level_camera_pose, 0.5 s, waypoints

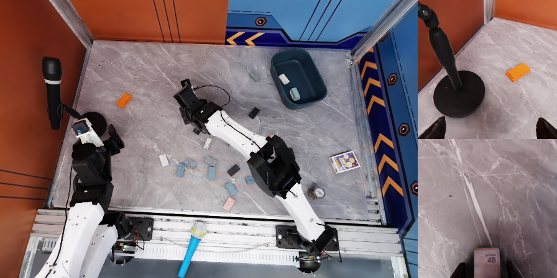R -68 798 383, -21 82 53, 93 0 36, 40. L -360 686 245, -33 39 86, 93 0 36, 85. Camera 818, 0 95 31, 100 0 0
R483699346479582553593500536040 L410672311467539586593500536085

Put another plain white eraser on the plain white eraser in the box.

R483701346479582553593500536039
